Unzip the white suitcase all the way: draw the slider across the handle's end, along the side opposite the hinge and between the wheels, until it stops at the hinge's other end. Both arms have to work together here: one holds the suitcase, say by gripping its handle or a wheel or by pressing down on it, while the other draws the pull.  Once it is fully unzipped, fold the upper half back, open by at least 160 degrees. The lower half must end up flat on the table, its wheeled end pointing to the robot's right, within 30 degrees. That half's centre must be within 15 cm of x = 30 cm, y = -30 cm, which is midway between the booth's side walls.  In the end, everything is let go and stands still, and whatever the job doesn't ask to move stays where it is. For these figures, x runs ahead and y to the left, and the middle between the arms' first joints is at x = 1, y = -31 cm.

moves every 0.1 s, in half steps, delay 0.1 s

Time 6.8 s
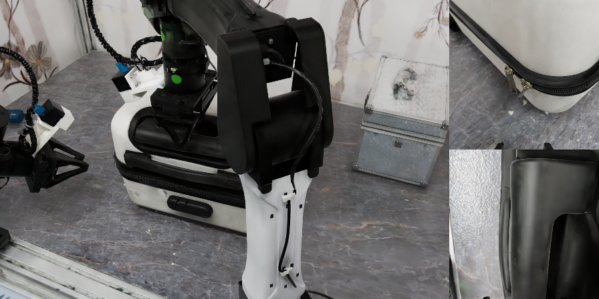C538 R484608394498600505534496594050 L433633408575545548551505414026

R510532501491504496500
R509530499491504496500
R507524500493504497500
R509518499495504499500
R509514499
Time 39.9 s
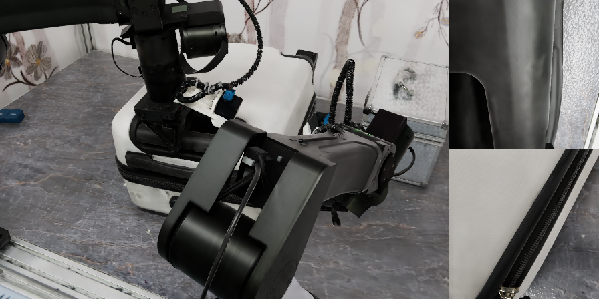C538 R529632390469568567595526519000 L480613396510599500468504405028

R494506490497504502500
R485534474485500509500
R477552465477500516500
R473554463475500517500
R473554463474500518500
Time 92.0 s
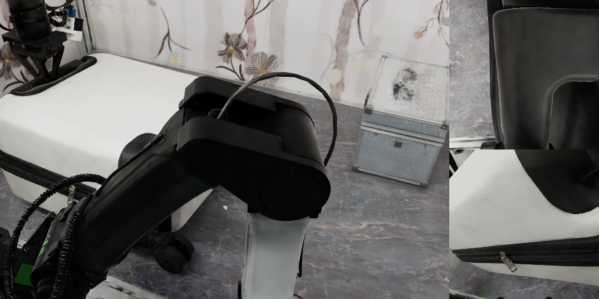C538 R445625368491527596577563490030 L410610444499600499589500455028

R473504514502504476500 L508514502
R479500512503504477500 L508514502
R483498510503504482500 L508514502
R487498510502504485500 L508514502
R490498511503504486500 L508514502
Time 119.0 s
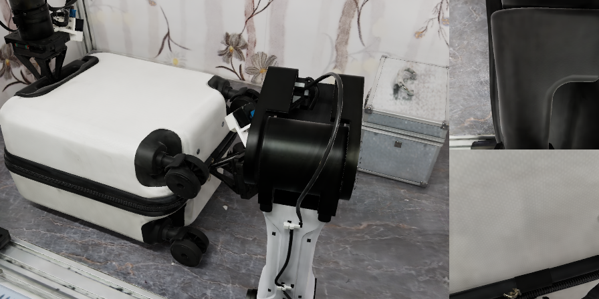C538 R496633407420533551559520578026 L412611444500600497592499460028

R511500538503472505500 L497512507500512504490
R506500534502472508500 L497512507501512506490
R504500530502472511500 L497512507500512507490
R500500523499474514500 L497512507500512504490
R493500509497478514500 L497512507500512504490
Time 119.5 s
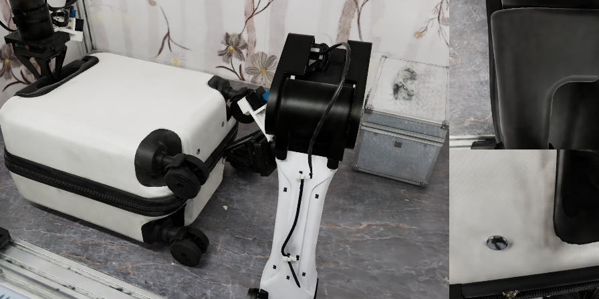C538 R502634421415533541548516586026 L412611444500600497592499460028

R490500499495482515500 L497512507500512504490
R489500493493486516500 L497512507500512504490
R490500495491488517500 L497512507500512504490
R489500493490490518500 L497512507500512504490
R489500493490490518500 L497512507500512504490
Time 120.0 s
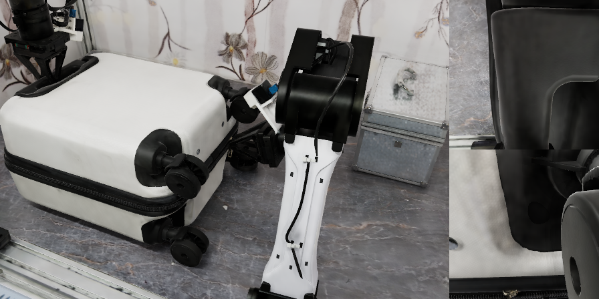C538 R504635426411531535540514591026 L412611444500600497592499460028

R490500492490492518500 L497512507500512504490
R490500492487492517500 L497512507500512504490
R489502490487494517500 L497512507500512504490
R487500487486496515500 L497512507500512504490
R484500481486498515500 L497512507500512504490
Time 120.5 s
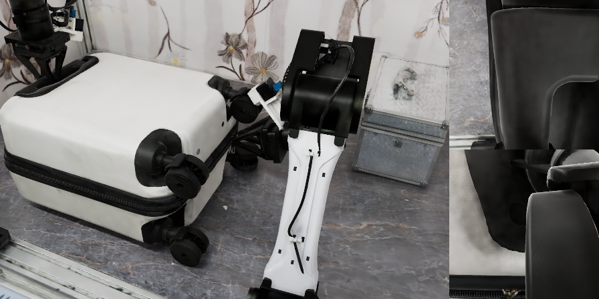C538 R505635429409528531536513592026 L412611444500600497592499460028

R486500480486498515500 L497512507500512504490
R484500481485498514500 L497512507500512504490
R486500480485498514500 L497512507501512506490
R486500480485498514500 L497512507501512506490
R486500480485500514500 L497512507500512504490
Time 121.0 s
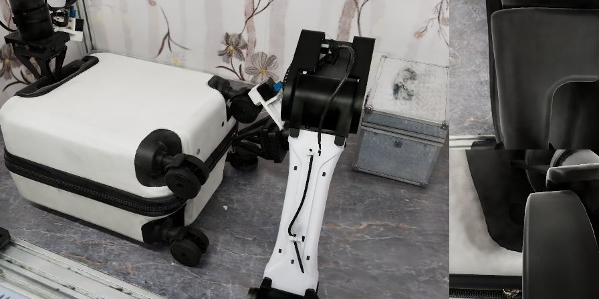C538 R505635429409527531535513593026 L412611444500600497592499460028

R487502482486500511500 L497512507500512504490
R489500486488500507500 L497512507500512504490
R490500487490500506500 L497512507500512504490
R490500487490500506500 L497512507500512504490
R496504493494500501500 L497512507500512504490
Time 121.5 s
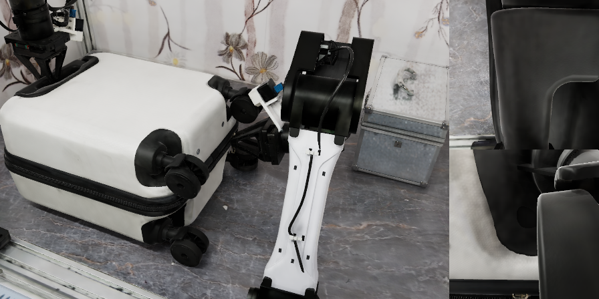C538 R503635427407523529534519592026 L412611444500600497592499460028

R504504500 L497512507500512504490
R508502502 L497512507500512504490
R508502502 L497512507500512504490
R507502503 L497512507500512504490
R504502502 L497512507500512504490
R504502502 L497512507500512504490
R504502502 L497512507500512504490
R503502501 L497512507500512504490
L497512507500512504490
L497512507501512506490
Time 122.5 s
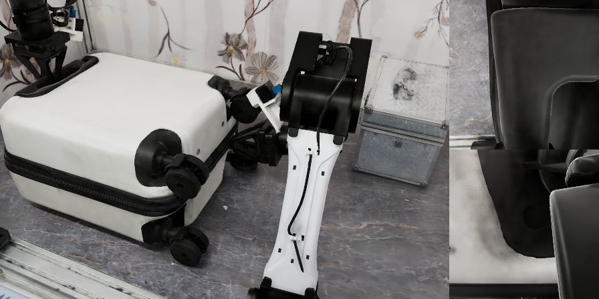C538 R502635427407523528533522592026 L412611444500600497592499460028

L497512507501512506490
L497512507500512504490
L497512507500512504490
L497512507500512504490
R502498508504500502500 L497512507500512504490
R503498512508500505500 L497512507500512504490
R503498517510498505500 L497512507500512504490
R505500520511498507500 L497512507500512504490
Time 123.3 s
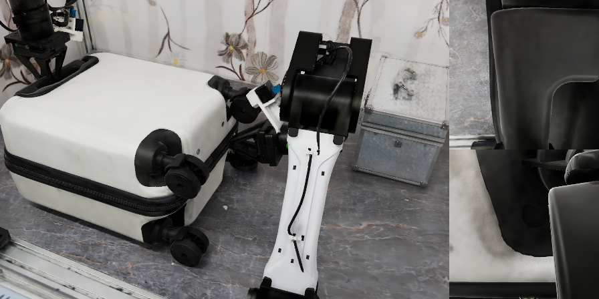C538 R503635427407524528533520592026 L412611444500600497592499460028

R503502521508498509500 L497512507500512504490
R502502515504498511500 L497512507500510504490
R503502517503498510500 L497512507500512504490
R502502520503498510500 L497512507500512504490
R502500520502500508500 L497512507500512504490
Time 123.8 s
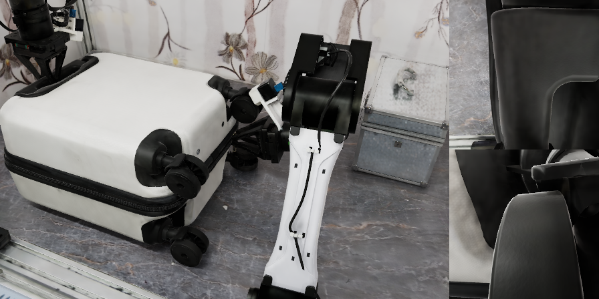C538 R504635430406522528532516593026 L412611444500600497592499460028

R502500520501500509500 L497512507500512504490
R502500520496500509500 L497512507500510504490
R503502521496500509500 L497512507500512504490
R502502520493500511500 L497512507501512506490
R501502518488500512500 L497512507501512506490
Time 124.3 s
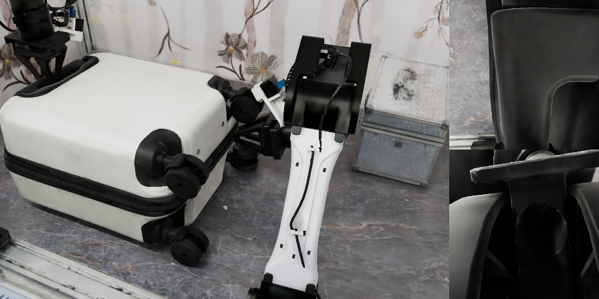C538 R505635433406521527531518593026 L412611444500600497592499460028

R501502518487500513500 L497512507500512504490
R500502516485500514500 L497512507500512504490
R500504516482500513500 L497512507500512504490
R499504514482500513500 L497512507500512504490
R499504514482502513500 L497512507500512504490
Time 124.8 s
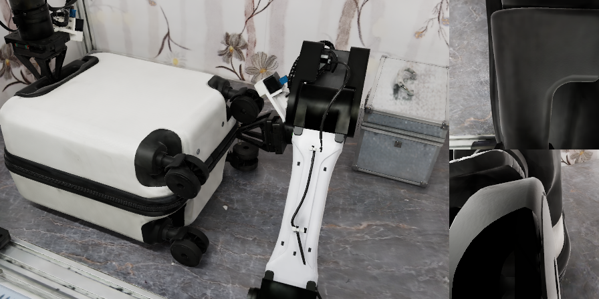C538 R506636437405521525530525592026 L412611444500600497592499460028

R498504515482502513500 L497512507500512504490
R498504515484502512500 L497512507500512504490
R497506518485500514500 L497512507500512504490
R497506518485500514500 L497512507500512504490
R496506516487500513500 L497512507500512504490
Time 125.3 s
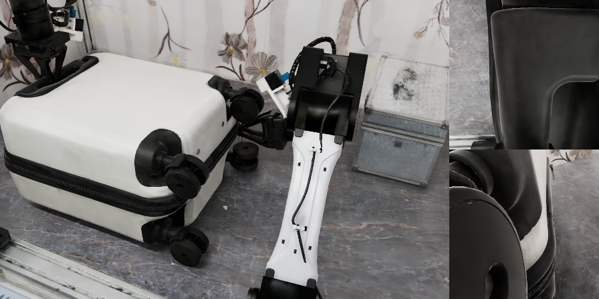C538 R506636440405520523529533590026 L412611444500600497592499460028

R494506513492500510500 L497512507500512504490
R495508515495500508500 L497512507500512504490
R493508516498500508500 L497512507500512504490
R492510519500498507500 L497512507500512504490
R492510519501498506500 L497512507500510504490
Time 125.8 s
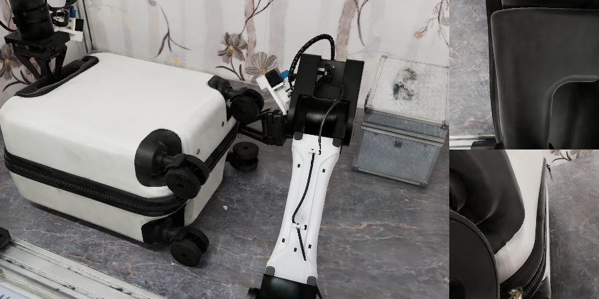C538 R506637442404519521527536589026 L412611444500600497592499460028

R492510519502498508500 L497512507500512504490
R491508517503498505500 L497512507501512506490
R490508518504498502500 L497512507501512506490
R491508517504498502500 L497512507500510504490
R490508522511496498500 L497512507500510504490
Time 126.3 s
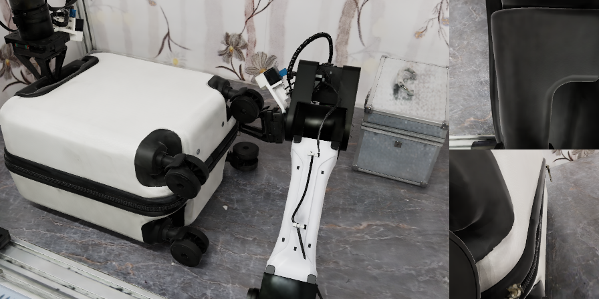C538 R506637444404519519525535590026 L412611444500600497592499460028

R500500500500500500500 L497512507500512504490
R500500500 L497510507499512505490
L499512505499512505490
R497494502 L499510505499512505490
R496492500 L499510505499512505490
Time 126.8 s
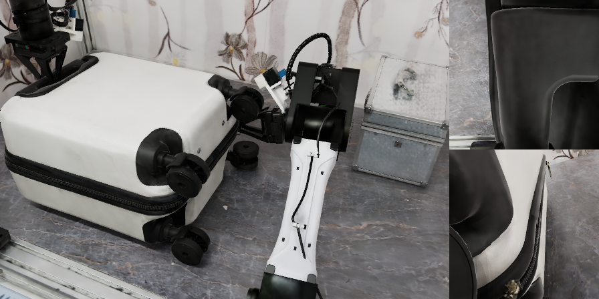C538 R506638445404520519525534591027 L412611444500600498592499460028

R495492499 L497510507500512504490
R495492499 L497510507500512507490
R492492498 L497510507500512507490
R489494497496498505500 L499510505500512504490
R489494502499498505500 L499510505499512505490
R489492509503500505500 L497510507499512505490
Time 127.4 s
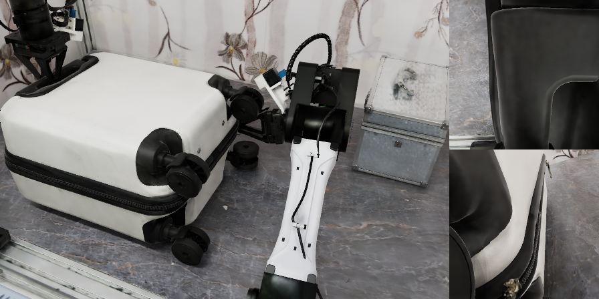C538 R506638445404520519525535590027 L412611444500600497592499460028

R488498512508498505500 L499510505499512505490
R488502514511498507500 L499512505500512507490
R485500518516498504500 L497510507501512506490
R485500521521498504500 L497510507500512504490
R485502521519498505500 L499510505499512505490
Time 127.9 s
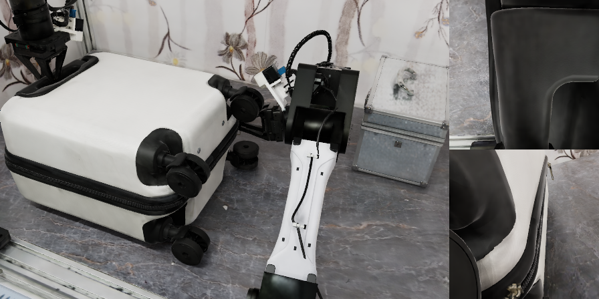C538 R506637445404521518524533591027 L412611444500600497592499460028

R485502521519498505500 L499510505500512504490
R485502521517500506500 L499510505500512504490
R486502520514500508500 L498510504501512506490
R485502518512500509500 L498510504500512504490
R485502518512500509500 L496512505499512505490
